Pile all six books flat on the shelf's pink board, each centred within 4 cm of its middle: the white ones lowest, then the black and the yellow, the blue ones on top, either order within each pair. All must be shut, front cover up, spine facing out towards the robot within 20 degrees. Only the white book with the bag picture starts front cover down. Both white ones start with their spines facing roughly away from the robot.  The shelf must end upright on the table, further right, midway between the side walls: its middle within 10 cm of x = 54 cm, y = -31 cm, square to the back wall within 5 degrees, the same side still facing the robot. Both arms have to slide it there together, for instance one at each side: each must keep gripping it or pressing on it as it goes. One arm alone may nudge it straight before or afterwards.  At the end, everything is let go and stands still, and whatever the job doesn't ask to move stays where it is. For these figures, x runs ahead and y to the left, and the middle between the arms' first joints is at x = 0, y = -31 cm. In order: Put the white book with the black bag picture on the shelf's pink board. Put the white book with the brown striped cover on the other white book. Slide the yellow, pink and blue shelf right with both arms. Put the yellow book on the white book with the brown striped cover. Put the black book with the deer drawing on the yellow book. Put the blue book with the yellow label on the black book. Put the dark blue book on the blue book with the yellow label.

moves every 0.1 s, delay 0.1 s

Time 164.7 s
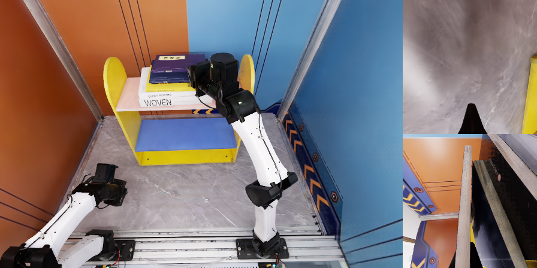C550 R489588396445509583501599489013 L414708336509592537522462590000

R500500501503500500509
R513502458502500500507
R526506415
R531499404
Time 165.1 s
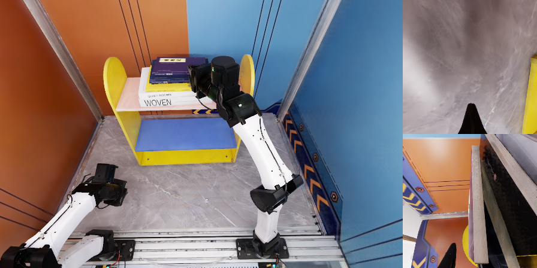C550 R491590391445509583501599489025 L414708336509592537522462590000

R528487415504500501500
R518505453
R504545482495503494500
R506575494489503486500
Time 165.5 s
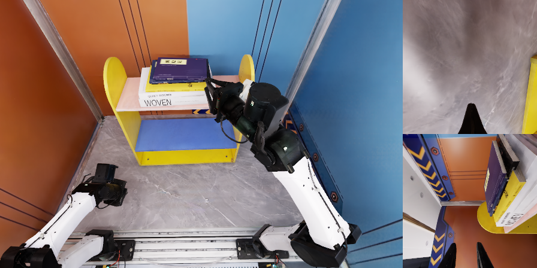C550 R503580359444496583493600501025 L414708336509592537522462590000

R518579492489503481500
R535573483492503478500
R545570476494503476500
R548575475493502473500
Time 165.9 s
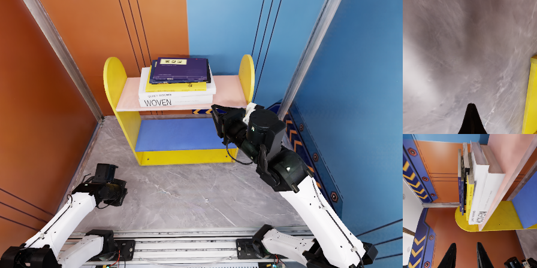C550 R508597355446508584505600494025 L414708336509592537522462590000

R543583477490501471500
R536584481487500471500
R530582483486498472500
R523570486487497477500
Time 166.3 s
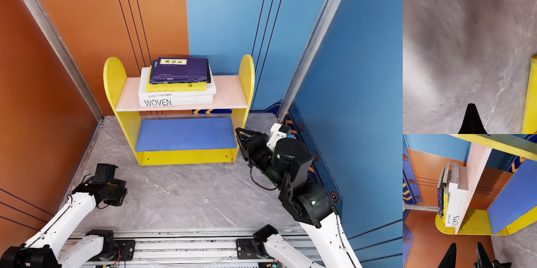C550 R529613344456516588525597495025 L414708336509592537522462590000

R516563490487496480500
R504549495487495486500
R498538498488495490500
R495531501489496494500
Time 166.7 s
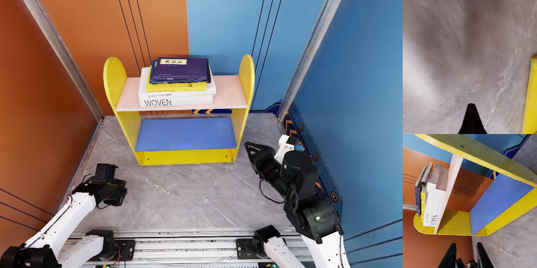C550 R536623340461525588539592492025 L414708336509592537522462590000

R496529503490497495500
R496527503490498496500
R497527503490498496500
R498523503491498496500
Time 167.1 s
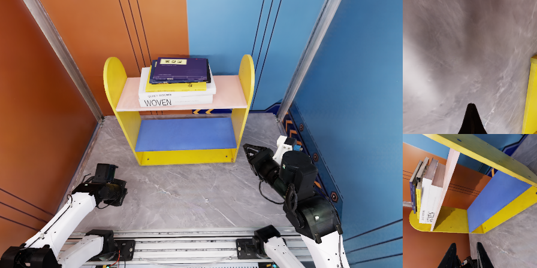C550 R536626340459528587542590490025 L414708336509592537522462590000

R498517503493499497500
R499510503496500499500
R499504501
hold
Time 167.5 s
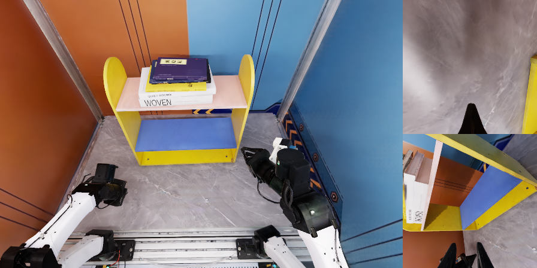C550 R535631341459536584545588484025 L414708336509592537522462590000

R500497500
R501497500
R501497500
R501497500
R501497500
R500497500
R500497500
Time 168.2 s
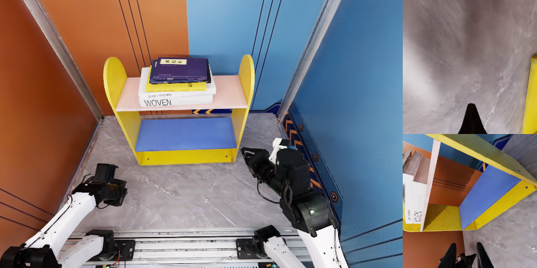C550 R535632341459536584544588484025 L414708336509592537522462590000

R500497500
R500498500
R500498500
R500498500
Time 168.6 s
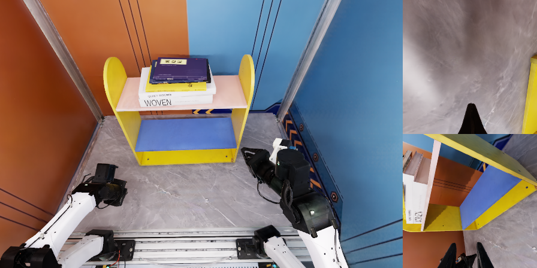C550 R535631340459536584544588484025 L414708336509592537522462590000

hold
hold
hold
hold
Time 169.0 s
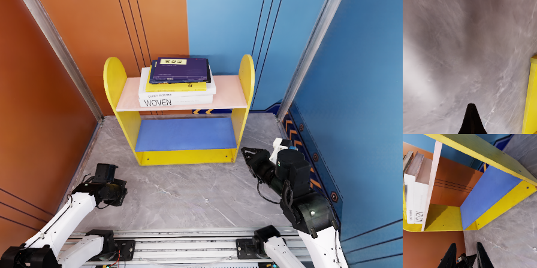C550 R535631340459535584544589484025 L414708336509592537522462590000

hold
hold
hold
hold
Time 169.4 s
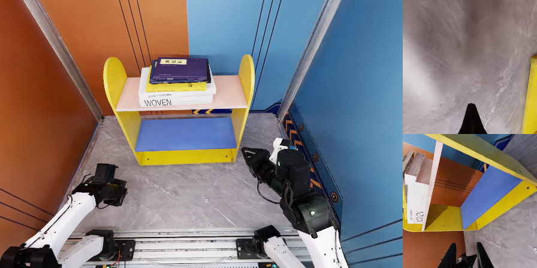C550 R535631341459535585544589485025 L414708336509592537522462590000

done
